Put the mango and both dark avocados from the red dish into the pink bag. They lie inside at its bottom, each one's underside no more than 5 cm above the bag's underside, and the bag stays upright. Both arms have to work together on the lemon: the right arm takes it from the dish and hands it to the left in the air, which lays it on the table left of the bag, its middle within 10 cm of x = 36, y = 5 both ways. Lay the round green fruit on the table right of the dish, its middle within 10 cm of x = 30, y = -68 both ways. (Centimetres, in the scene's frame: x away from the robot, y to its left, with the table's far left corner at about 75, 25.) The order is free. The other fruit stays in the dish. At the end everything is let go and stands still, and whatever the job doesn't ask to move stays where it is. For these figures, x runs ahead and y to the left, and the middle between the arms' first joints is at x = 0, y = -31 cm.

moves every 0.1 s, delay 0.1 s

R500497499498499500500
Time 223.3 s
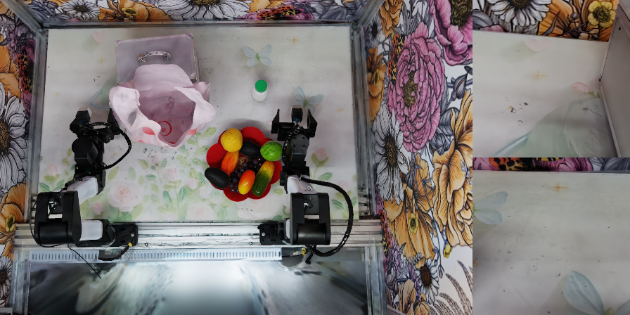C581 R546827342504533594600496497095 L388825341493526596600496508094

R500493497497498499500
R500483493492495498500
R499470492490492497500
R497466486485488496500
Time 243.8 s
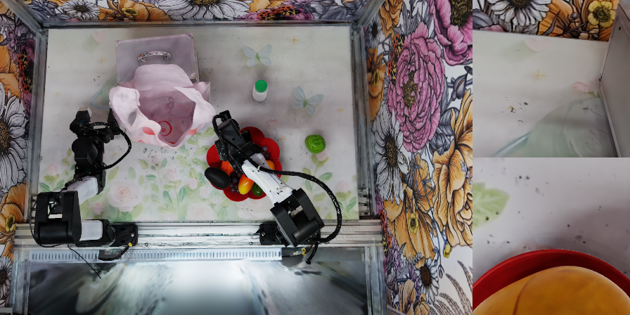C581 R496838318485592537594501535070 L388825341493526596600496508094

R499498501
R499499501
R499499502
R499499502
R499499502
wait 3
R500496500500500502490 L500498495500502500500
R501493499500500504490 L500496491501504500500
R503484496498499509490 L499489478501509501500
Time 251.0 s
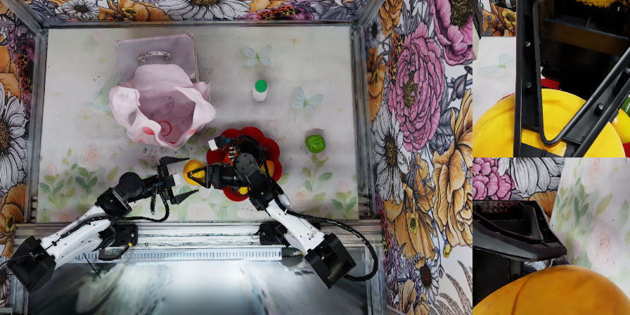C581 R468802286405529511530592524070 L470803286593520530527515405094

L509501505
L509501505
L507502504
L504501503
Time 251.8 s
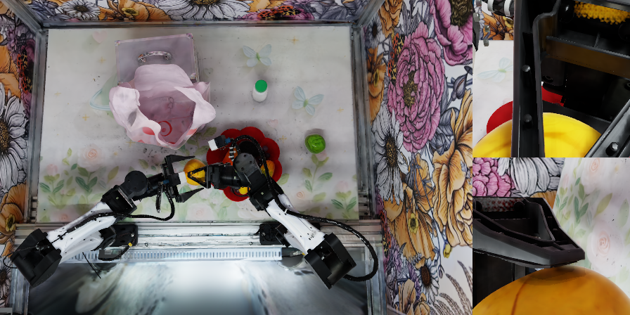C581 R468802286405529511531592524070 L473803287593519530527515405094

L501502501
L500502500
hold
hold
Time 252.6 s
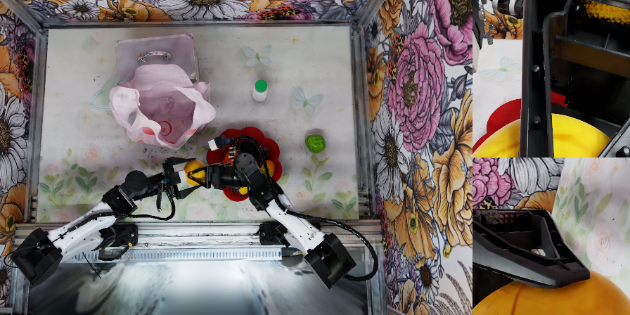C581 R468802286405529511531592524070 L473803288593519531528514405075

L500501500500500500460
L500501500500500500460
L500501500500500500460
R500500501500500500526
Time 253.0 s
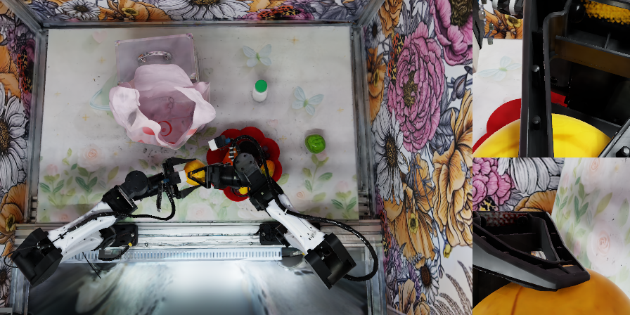C581 R468802286405529511531592524070 L473803288593519531528514405075

R500500501500500500526
R500499501500500500523
R500499500
hold
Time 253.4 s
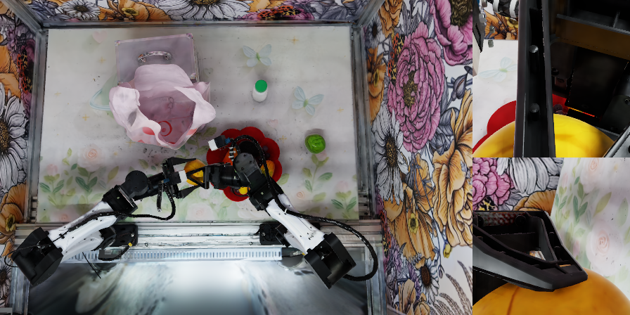C581 R468802286405529511531592523093 L473803288593519531529514405075

L499502499
R505497500 L493501498
R511495499 L487500496
R523492498 L472499496498497501490
R533488496502499500500 L460500496496495503490
R529491494 L464505497495495504490
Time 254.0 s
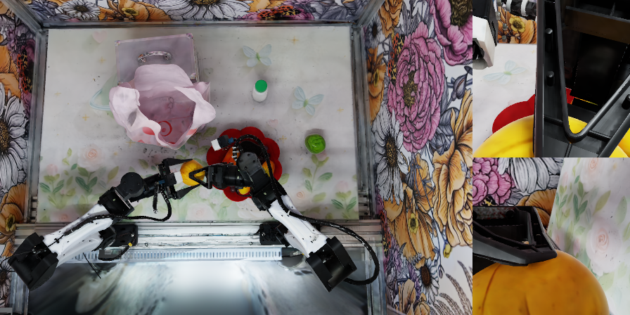C581 R474800287405528512530592524093 L467800288592516534532515406075

R524498491501496496500 L463511497493494506490
R520501491502495494500 L461521498489493508490
R521499492503495493500 L454523500487490509490
R517493494504496496500 L465520498489493507490
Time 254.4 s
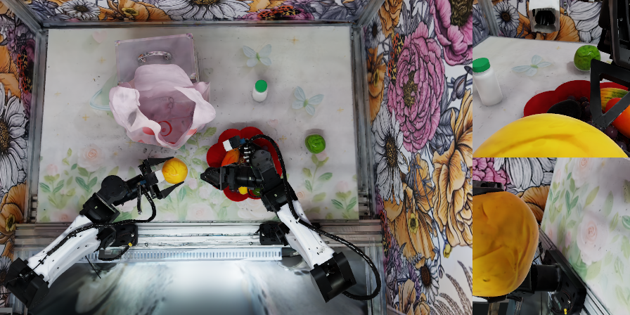C581 R481801286406533511534591525093 L455797289588517544543513410075

R512495493506494494500 L467522497488494507490
R508499493507493492500 L464523498486493508490
R507501495509493490500 L456521500486490508490
R506501497507495492500 L467515496489493506490
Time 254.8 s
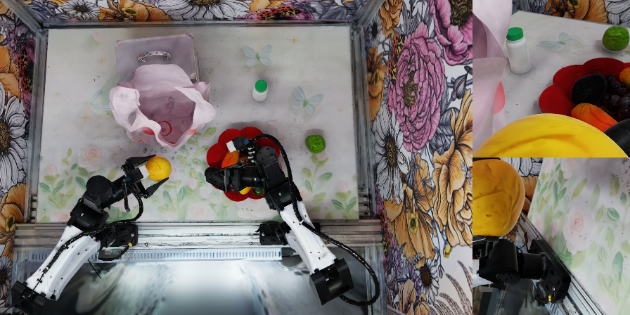C581 R484800284407537508538587531093 L444800291582524552552508415075

R506504498507495490495 L469509496491495505490
R506506499508495489495 L468507499491495505490
R506506500509495487500 L460508503490491505490
R506504500508497490500 L472506498492496504490
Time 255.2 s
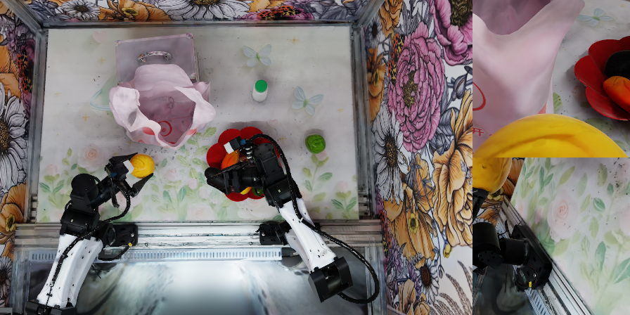C581 R485801283411544505543581539090 L431802294573531561563504423075

R506505500508496489500 L475508497492497503490
R506506499508495488500 L473509501492496503490
R505506499510495486500 L465510506491493503490
R505504499508496489500 L476506503493496502490
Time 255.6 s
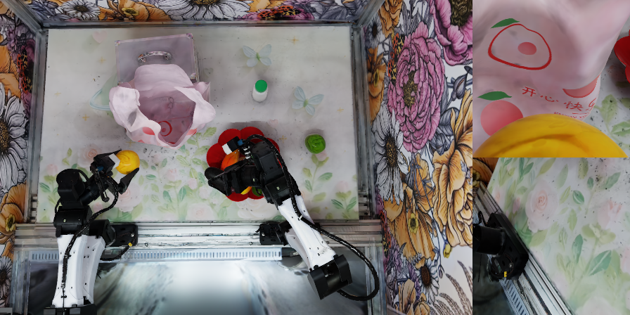C581 R486803283415553504548574547090 L419804297563538567572501431075

R506505499508496489500 L478506503494497502490
R507506501508496488500 L476506505494496502490
R506506500509495486500 L467506510494493503490
R506504500508496489500 L475504507495495502490
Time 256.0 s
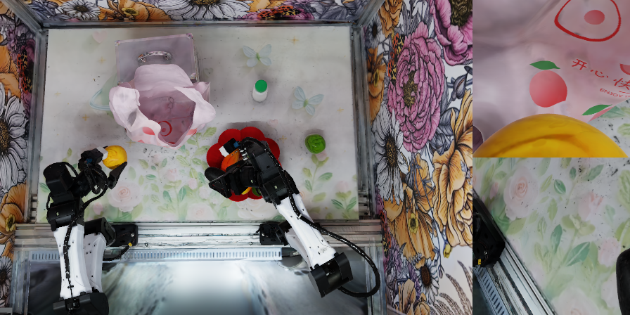C581 R487805283421561505553565555090 L409807301554546570580498439075

R506504500508496488494 L477505507495495502490
R507505500508496488494 L475506509495494502490
R507505500509495486500 L467507514494490503490
R507504501508496489500 L474504510496492503490
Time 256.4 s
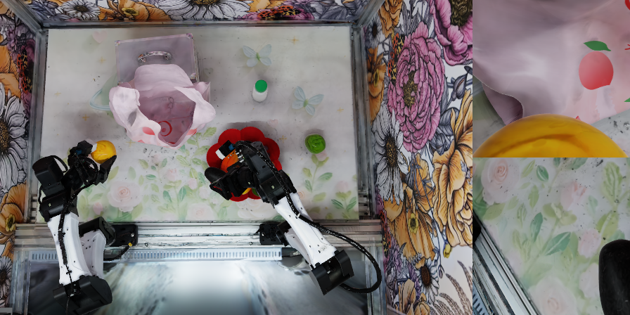C581 R488807282428569505556553564085 L398811306546552572586495449075

R507505501508496488500 L475509513496491504490
R508505501508496487500 L474512517496490505490
R507505501509495486500 L468517522495487506490
R508505502510495486495 L468523525494485505490
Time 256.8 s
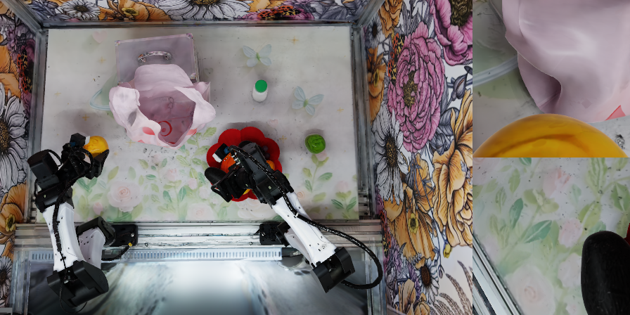C581 R489809282435576507557542571085 L391818311537560571590494457075

R509506501510495485495 L469523527495484506490
R509506501510496485500 L472524527496484505490
R508503502508497488500 L480520520497487504490
R509503503508497488500 L483519517497488504490
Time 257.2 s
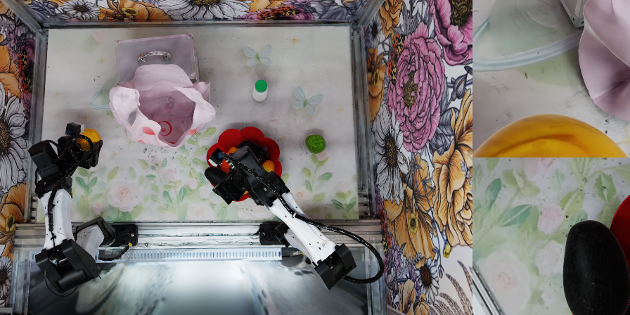C581 R490811281444583510556529578082 L383826319524566572596497471075

R509502504508497489500 L486518513497490503490
R508502502508497489500 L487520512496491502490
R507501502507498490500 L488518509496492501490
R506501503506499492500 L491515507497493501490
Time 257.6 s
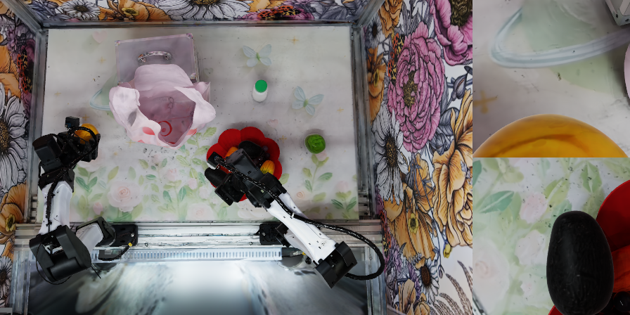C581 R491813281451586513555520581082 L380830323516568571598499479075

R506499503505499493500 L494510505498495501490
R506500503505499493500 L495509504499496501490
R506500502505498492500 L496509503498496500490
R505500502505498492500 L496510502498496500490
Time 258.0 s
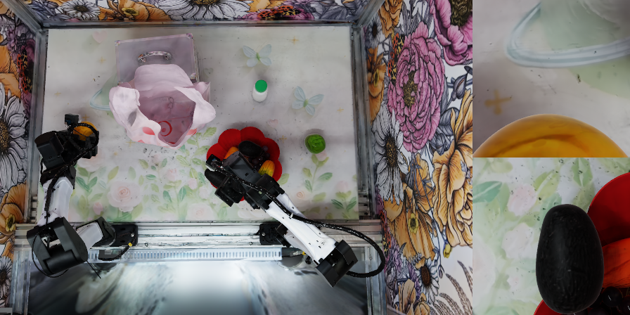C581 R492814281456588516554512584082 L377833325511569572599501485075

R506500502506498491500 L497511502497497500490
R505499502505499493500 L498509501497498500490
R506499502505499493500 L499507499
R506499503505500494500 L500504498
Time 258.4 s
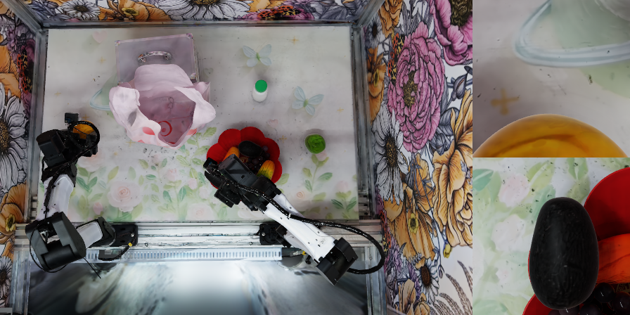C581 R492815281461590518552505586082 L376835326508570571599501487075

R505498502504500495500 L500502499
R504498502502500496500 L501502499
R504497502501501497500 L501502498
R504497502501501497500 L501502498
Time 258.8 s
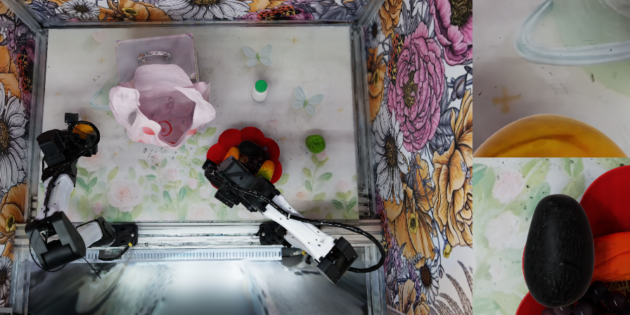C581 R493815281463591519550503586082 L376835326508570571599501488075

R504496502 L501502498
R503497502 L501502499
R502499500 L501502499
L501502499
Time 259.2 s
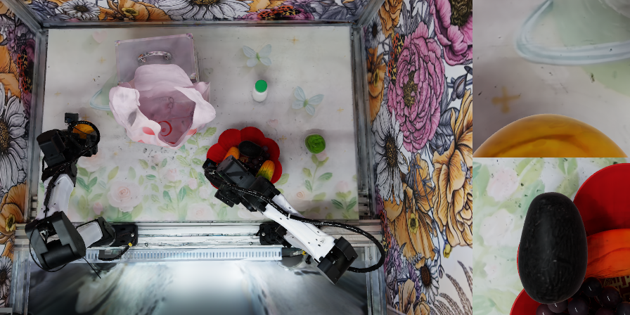C581 R494814282464591521551501586082 L376835326508571570599501488075

hold
hold
hold
hold
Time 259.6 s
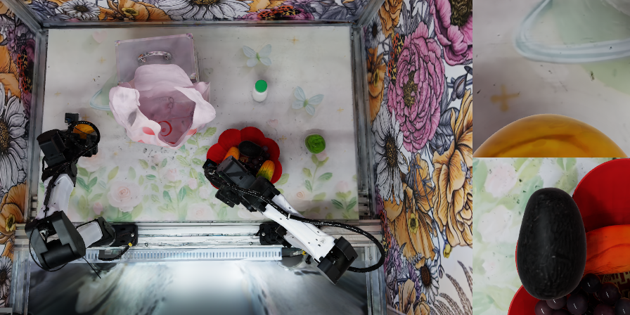C581 R494815282465591521551500586082 L376836326508571570599501488075

hold
hold
R496507503 L500504501
R493515505 L500508502
R487528508 L500515504
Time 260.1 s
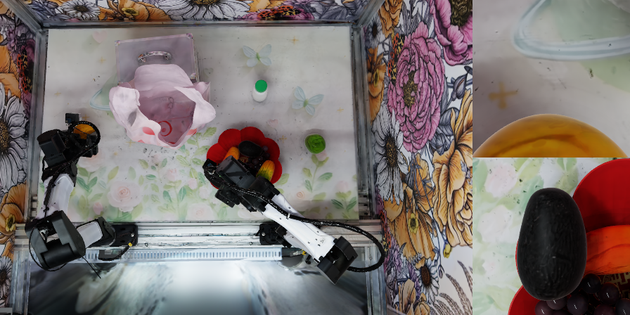C581 R493815282465591520551500586082 L376837325509572569599500488075

R485538509 L500518505
R487536508 L500517504
R487530509501501503500 L499513503503499501490
R486523510502502504500 L498506504504499501490
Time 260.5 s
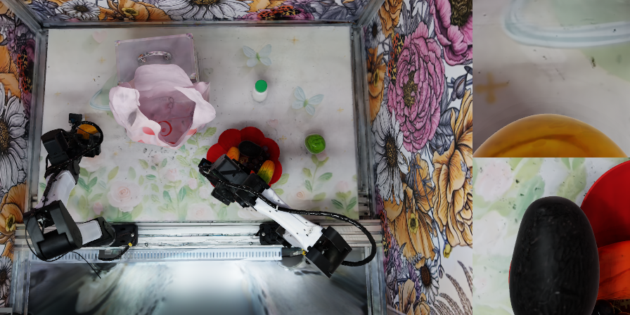C581 R490826284467592519550501587082 L377843326510573567599498487075

R488522509502502504500 L498504504504499502490
R490521507501502502500 L498504503503500502490
R493518505 L499505501
R494515504 L499504500
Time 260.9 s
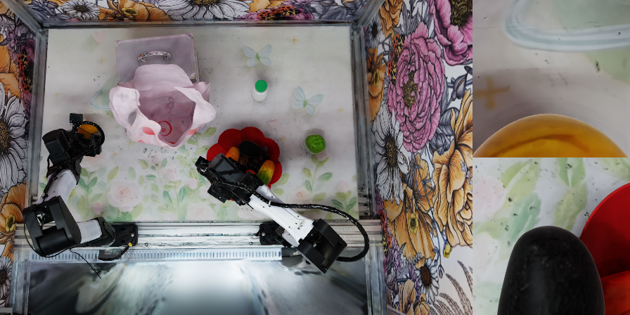C581 R486831286465592520551501586082 L377844327509572569599499488075

R496515503 L499502500
R497515502 L499502499
R498515501 L499502499
R499515501 L500502499
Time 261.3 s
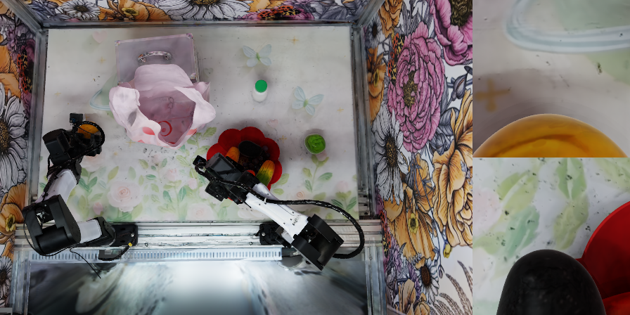C581 R485834287464591521551500586082 L377844327509571569599500488075

R500513500
R501511499
R502509499
R502508499
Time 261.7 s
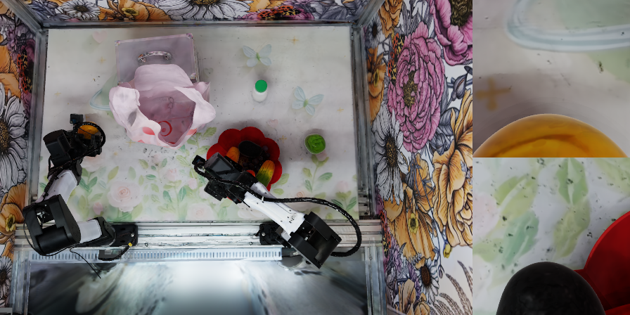C581 R484835288464591521551500586082 L376844327508571570599500488075

R503508498
R504508498
R504507498
R502504499
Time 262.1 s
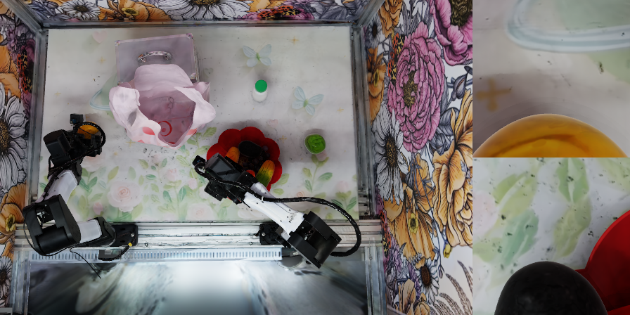C581 R485837287465591521551501586082 L376844327508571570599501488075

hold
hold
hold
R500500500500500500460 L500501499500500500520
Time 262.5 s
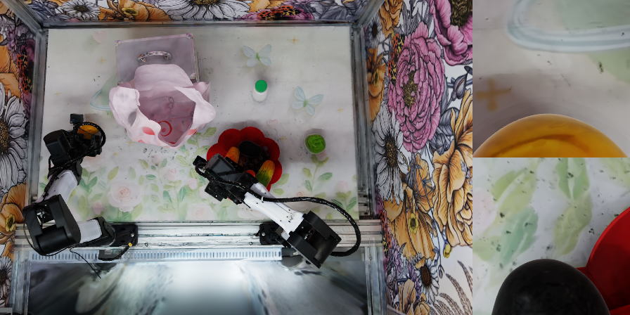C581 R484837287464591521552501586082 L376844327508571570599501488075

R501500500500500500460 L500501499500500499520
R501500500500499500460 L500500499500500500518
R501500500500499500460
R501500500500500500460
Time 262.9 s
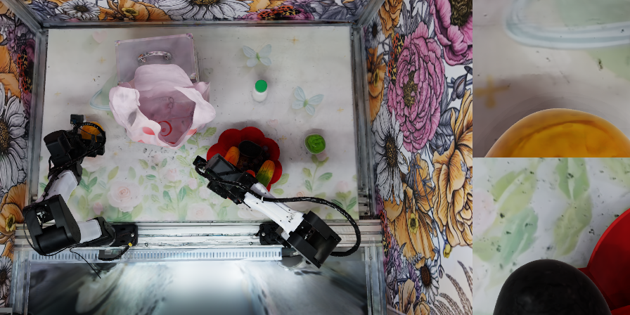C581 R484837287464591521552501586054 L377845327508571570599500488093

R500500499500499500460
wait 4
R501494500 L499494497501498500500
R501489500501500500490 L498488494502497500500
R500473501501501501490 L497473486504492500500
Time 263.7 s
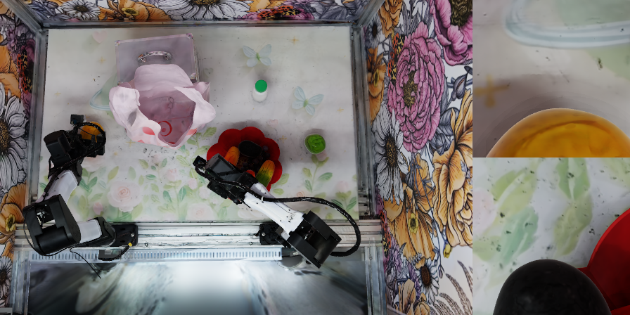C581 R484837287464591521551501586054 L377844326508571570599501488093

R499458501502502502490 L495460479506488499500
R496438507503503504490 L492448469507484499500
R494428511503504505490 L488446462506481497500
R494426515502505504490 L485454459503480496500
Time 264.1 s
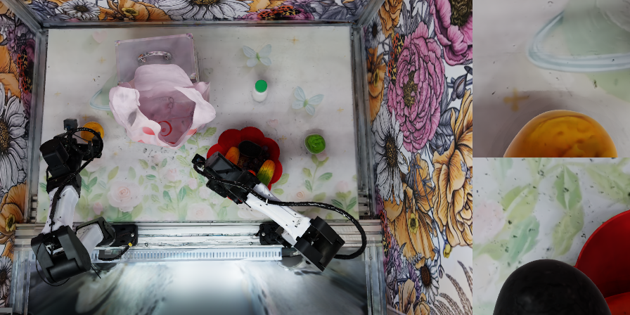C581 R483826288462590523551500586054 L376829322500562579600505496093

R496429516501505502490 L484465459500480495500
R499441515500505501490 L488482469497485494500
R500453513498504499490 L490489479496488495500
R501462510497504498490 L492491487497491496500
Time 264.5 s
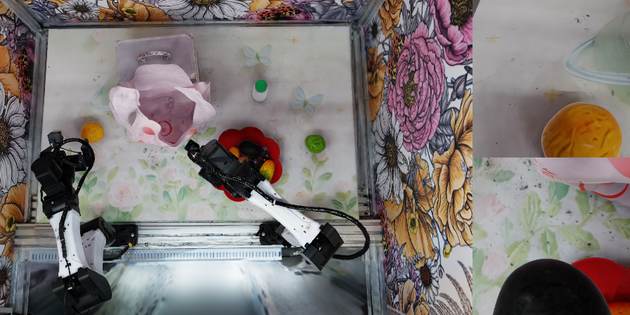C581 R479802295457586529554499584054 L372816312488557581599503512093

R502475506497503498490 L494492492499494497500
R497473508499503499490 L494490495500495498500
R493471512499503500490 L495489498501496499500
R488466517500503501490 L496489500501497499500
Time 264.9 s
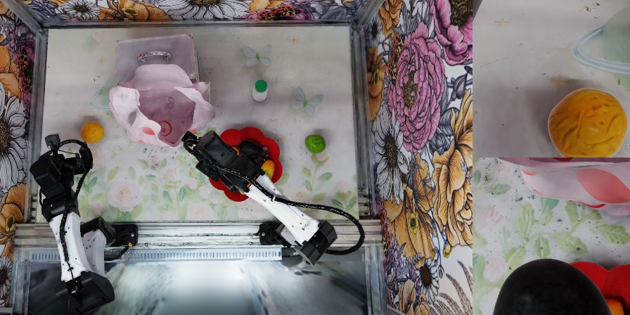C581 R477792299459587528556499583054 L371817309486560579599501516093

R482468521501504502490 L496489500502497499500
R478474522501504502490 L496488501502497499500
R476479522500504502490 L496490501502497500500
R474488526500504502490 L497493500
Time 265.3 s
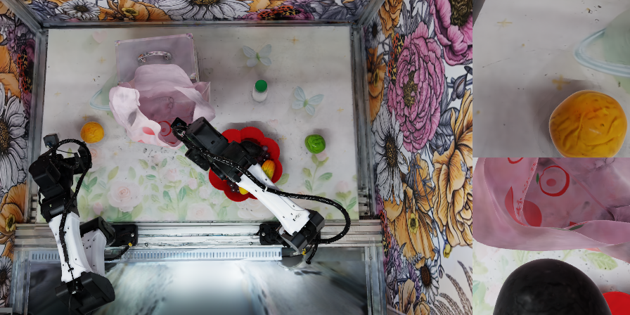C581 R470783307457585531558499582054 L371815309485559579598501518093

R473494528500505502490 L498498499
R473498528501505502490
R473505530501505502490
R474510531502504503490
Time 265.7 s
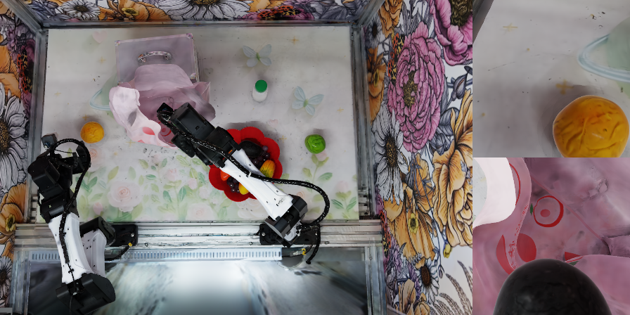C581 R461785315458585532560499580054 L370814309484559579598501519093

R474512534502504504490
R472514534503504505490
R470514535504503506490
R470516534504503506490
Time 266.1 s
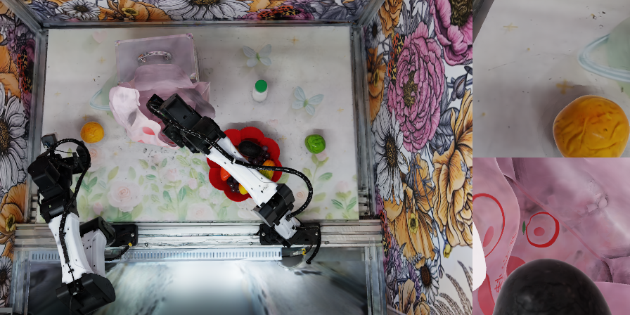C581 R455792322459586532560499580054 L370814309484559579598501519093

R477507526504502506490
R476508524504501506490
R474510523504501506490
R469517525504500506490
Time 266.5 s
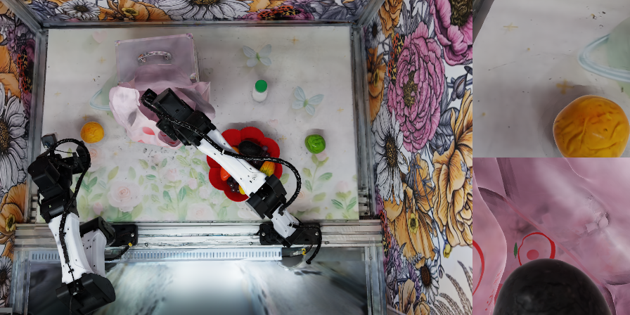C581 R449799328459585533561499579054 L370814309484559579598501519093

R475514521503500505490
R474516519503500504490
R472515519503499505490
R467518521504498505490
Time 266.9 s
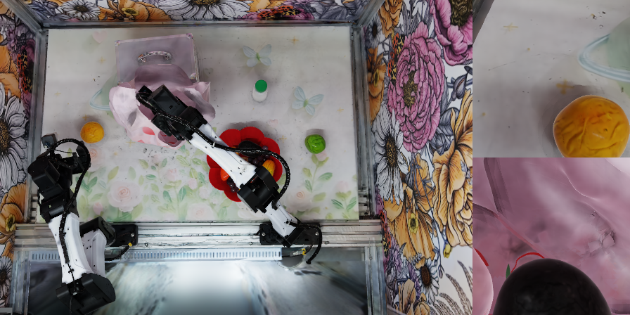C581 R443809334458585533561499579054 L370814309484559579598501519093

R473514517503498505490
R472518516502498504490
R470518515503497504490
R465521518503496505490
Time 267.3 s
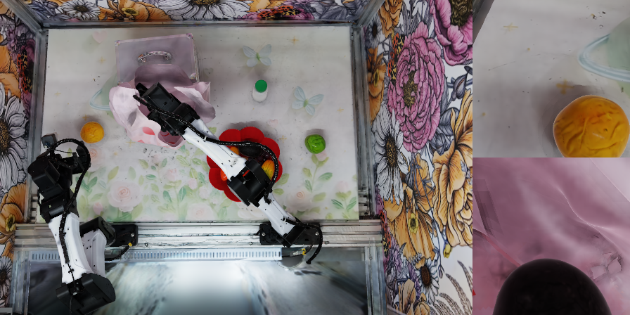C581 R438817339458585533561499580054 L370814309484559579598501519093

R472516511502496504490
R474521509502497504490
R475523508502497504490
R471526511503497505490
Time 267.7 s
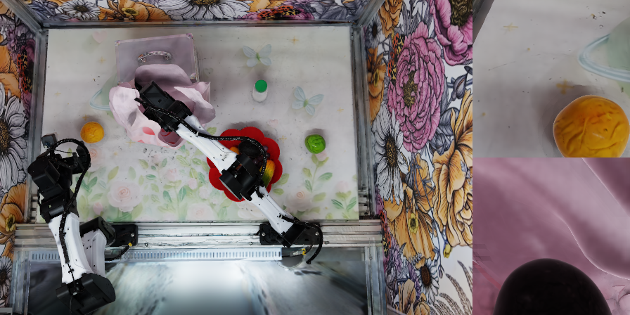C581 R433826342458585532559499581054 L370814309484559579598501519093

R475521509502497504490
R479521507502498504490
R482516505502498505490
R482514506503498505490
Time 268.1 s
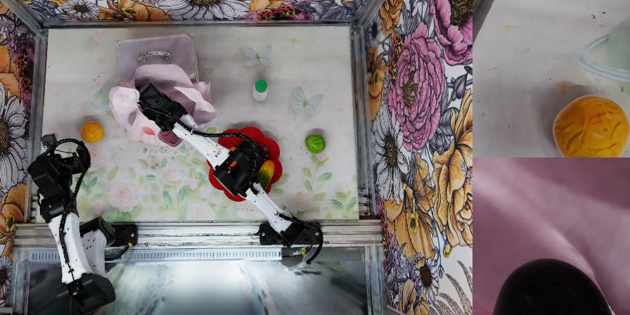C581 R429835345457585532558499581054 L370814309484559579598501519093

R484518504502498504490
R487521502500498503490
R489521500
R490518499
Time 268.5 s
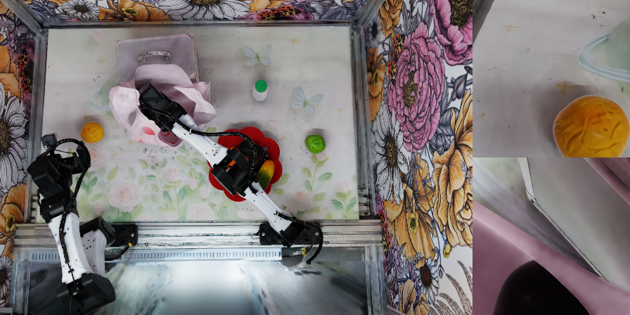C581 R427839347455583534558498581054 L370814309484559579598501519093

R490515499
R490514499
R491515499
R492514499
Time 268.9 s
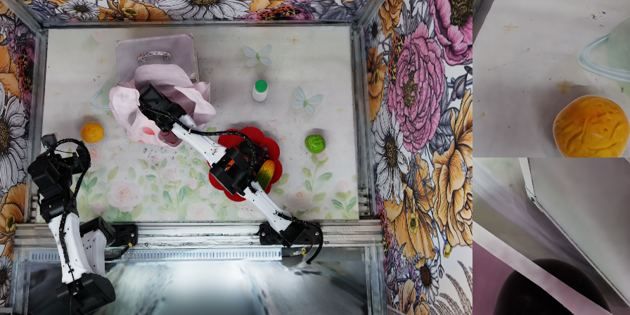C581 R426842347455582534558499581054 L370814309484559579598501519093

R492514498
R492513498
R492511498
R493510497
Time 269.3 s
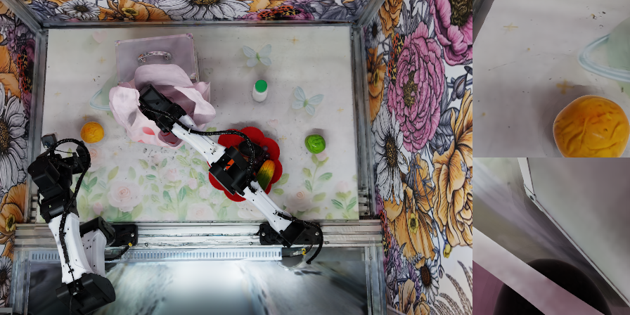C581 R426843347455582534558499581053 L370814309484559579598501519093

R493508497
R493508497
R493507498500499501515
R493506498500499501515
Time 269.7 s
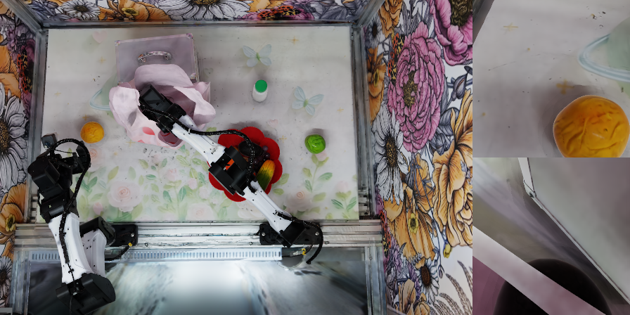C581 R426844347455582534558499581054 L370814309484559579598501519093

R494506498500499501514
R495504498
R497501499
hold
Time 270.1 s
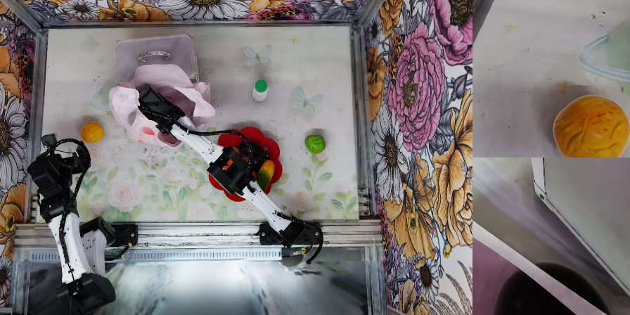C581 R424846346454582533557499582066 L370814309484559579598501519093

R500498501
hold
hold
hold
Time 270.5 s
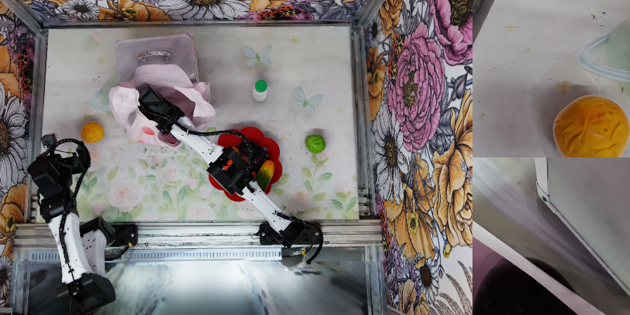C581 R424846346453582533557499582066 L370814309484559579598501519093

R500494501
R500488501
R502473499
R504461498
R510446492499501499500
R515431488499502499500
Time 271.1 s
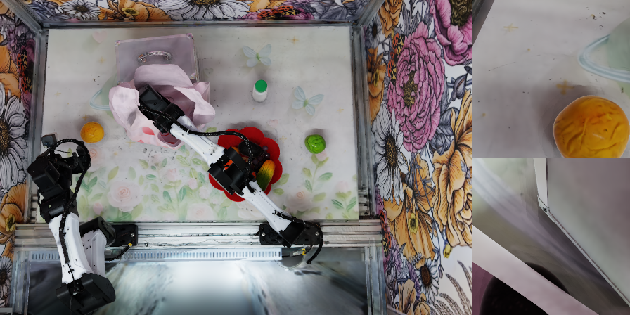C581 R424840346453582533557499582066 L370814309484559579598501519093

R525421482500503500500
R522429485501503501500
R527423483502504502500
R535428480502505502500
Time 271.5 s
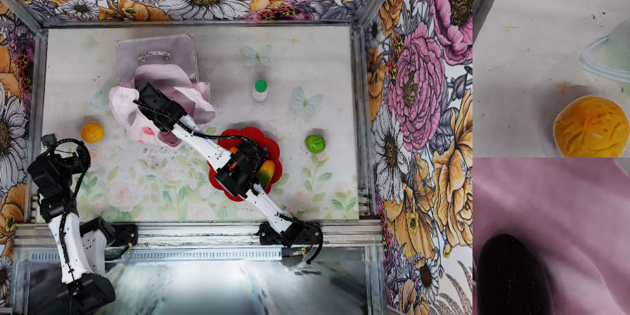C581 R428823343453582533557500582066 L370814309484559579598501519093

R546434474500506499500
R554434471499507499500
R555431473501507501500
R555437470499511500500
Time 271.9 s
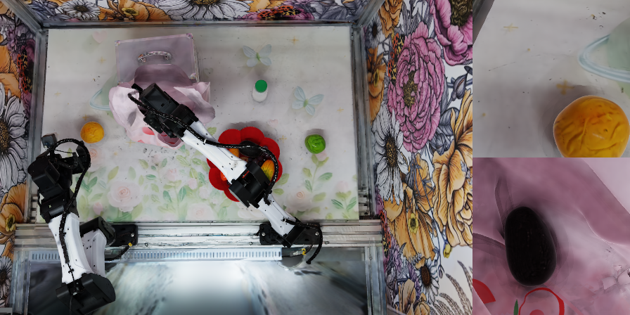C581 R439806333454582533559501581066 L370814309484559579598501519093

R556445470498514499500
R550456470496518498500
R547468467494521496500
R539477473494520496500
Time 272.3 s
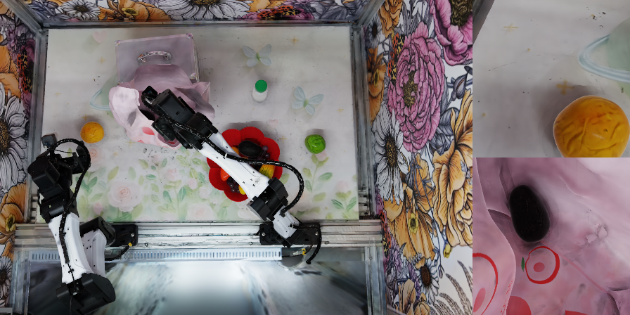C581 R451791326458583537569503572066 L370814309484559579598501519093

R539482469493521496500
R541482466493523497500
R538482472495521497500
R542484471495522498500
